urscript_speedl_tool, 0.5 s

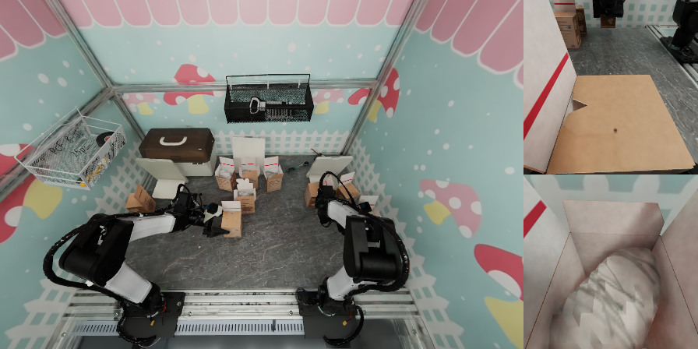R 391 715 328, 85 52 1, 2 -2 -100, 69. L -142 709 322, 94 33 -2, -1 -3 -100, 70. Camera 795, 0 77 63, 100 0 0

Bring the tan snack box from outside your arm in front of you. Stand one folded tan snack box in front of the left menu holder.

speedl(in_tool([0.001, -0.002, 0.001, 0.00, 0.00, 0.00]), a=5) # right
rq_move(83) # right
speedl(in_tool([0.001, 0.000, 0.000, -0.01, 0.01, -0.02]), a=5) # left
rq_move(85) # left
